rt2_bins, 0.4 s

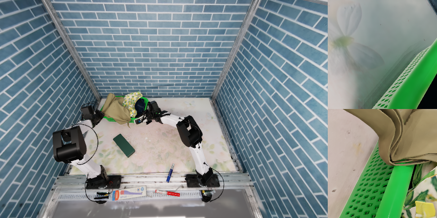R 409 124 120, 21 83 -51, 63 28 72, 16. L 451 428 113, 77 11 -63, 56 -60 57, 19. Camera -142 -50 879, 65 -2 -76, -2 -100 1

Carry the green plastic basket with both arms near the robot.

0 95 123 128 127 128 94 255 132 114 128 128 131 98 255
